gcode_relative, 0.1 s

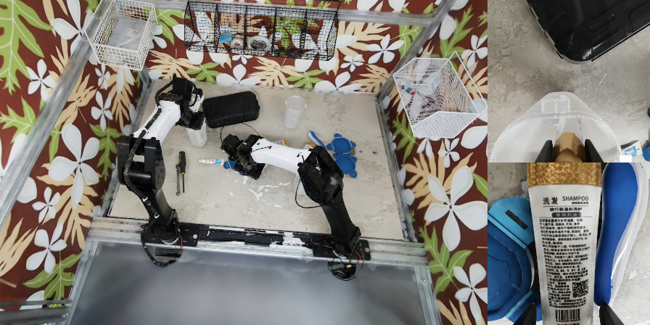R 268 34 24, 19 -7 -98, -37 -93 0, 50. L 410 259 127, 38 -13 -92, -24 -97 4, 24. Camera -178 43 944, 47 2 -88, 7 -100 2

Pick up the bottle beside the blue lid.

T1 G91 G1 X0.0 Y0.0 Z0.0 A0.0 B0.2 C0.0 S45.3
T2 G91 G1 X0.2 Y-0.1 Z-0.3 A0.0 B0.0 C0.0 S20.1
